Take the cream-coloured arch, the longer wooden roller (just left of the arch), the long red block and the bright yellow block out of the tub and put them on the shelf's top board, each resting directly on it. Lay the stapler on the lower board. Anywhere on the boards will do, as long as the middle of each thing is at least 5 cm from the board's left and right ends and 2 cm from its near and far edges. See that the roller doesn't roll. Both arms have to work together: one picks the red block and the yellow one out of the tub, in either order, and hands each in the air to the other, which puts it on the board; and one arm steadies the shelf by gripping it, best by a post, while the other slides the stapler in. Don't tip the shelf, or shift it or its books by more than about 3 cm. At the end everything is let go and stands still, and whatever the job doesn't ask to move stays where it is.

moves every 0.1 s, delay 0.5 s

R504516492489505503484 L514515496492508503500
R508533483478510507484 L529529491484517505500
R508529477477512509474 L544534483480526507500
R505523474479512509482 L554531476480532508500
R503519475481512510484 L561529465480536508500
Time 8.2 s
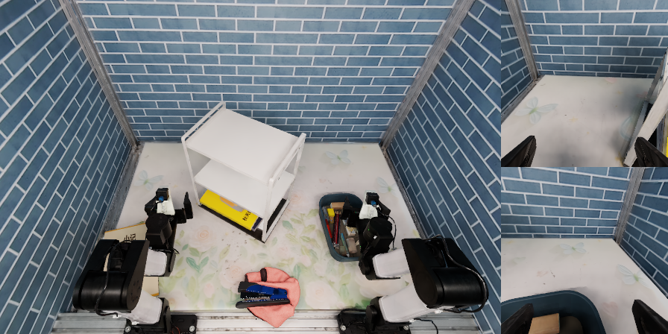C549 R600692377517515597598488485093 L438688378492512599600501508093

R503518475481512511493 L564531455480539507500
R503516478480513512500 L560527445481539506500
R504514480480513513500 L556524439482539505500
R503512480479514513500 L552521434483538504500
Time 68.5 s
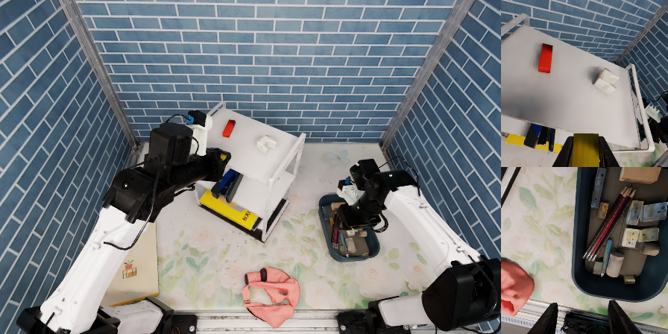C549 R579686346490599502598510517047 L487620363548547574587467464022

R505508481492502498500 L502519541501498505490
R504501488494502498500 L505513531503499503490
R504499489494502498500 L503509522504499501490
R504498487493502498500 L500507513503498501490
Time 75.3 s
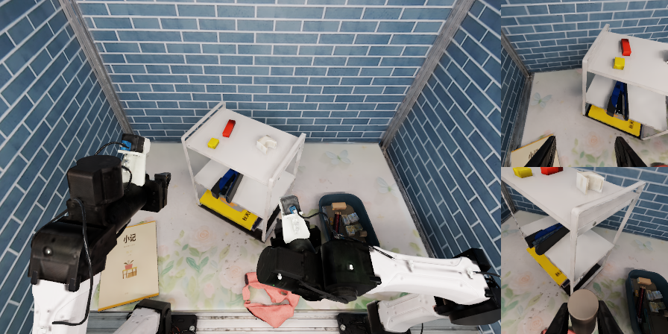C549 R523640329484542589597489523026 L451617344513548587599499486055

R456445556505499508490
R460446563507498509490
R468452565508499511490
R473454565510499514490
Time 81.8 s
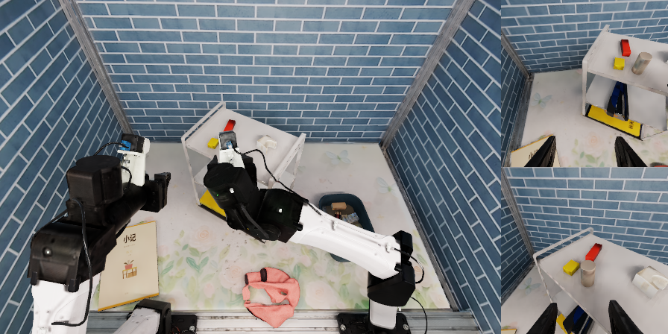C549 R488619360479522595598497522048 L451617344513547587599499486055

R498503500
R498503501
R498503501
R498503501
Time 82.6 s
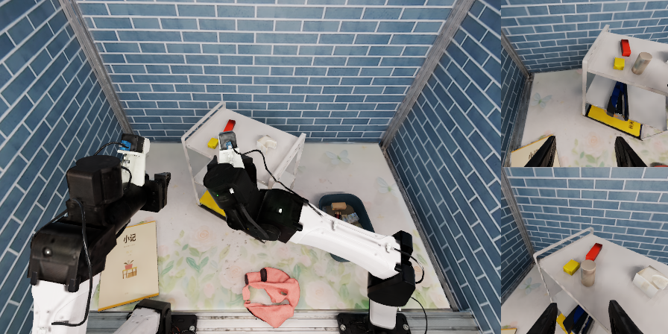C549 R488619360479522595598497522048 L451617344513547587599499486055

R499503501
R499502500
R498502500
R499502500
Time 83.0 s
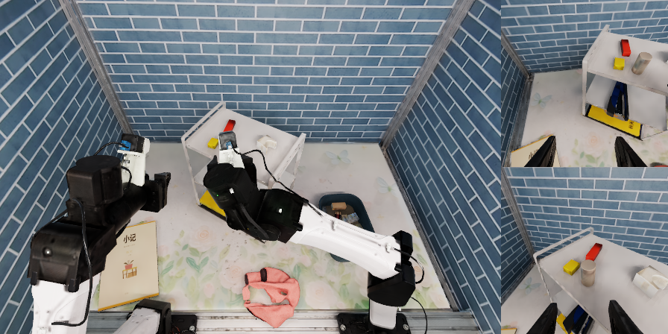C549 R488619360479522595598497522048 L451617344513547587599499486055

R499502500
done
